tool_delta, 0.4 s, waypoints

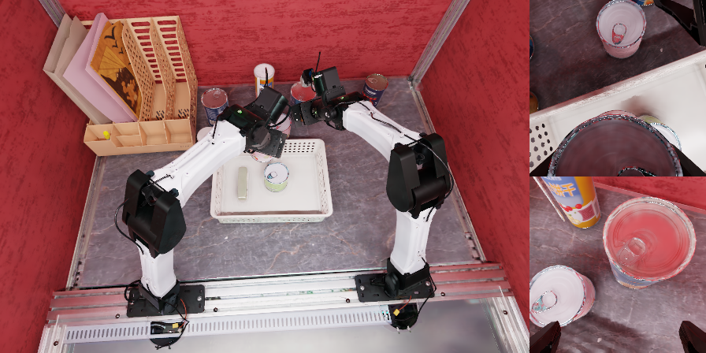R 130 734 607, -23 77 60, 93 -1 37, 91. L -7 695 463, 11 89 45, 95 4 -32, 74. Camera 853, -1 89 46, 100 1 0

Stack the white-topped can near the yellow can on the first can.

R496495507502498499501 L476534477487512513465
